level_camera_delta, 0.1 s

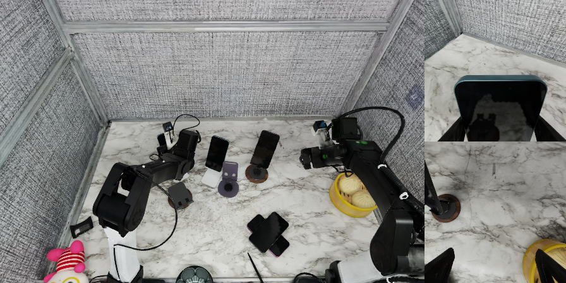R 353 710 523, -9 83 54, 98 -1 18, 91. L -171 766 626, -43 47 77, 88 2 48, 71. Camera 896, 0 77 64, 100 1 0

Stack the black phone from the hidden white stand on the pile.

R500500500500500500501 L494473507501499500485
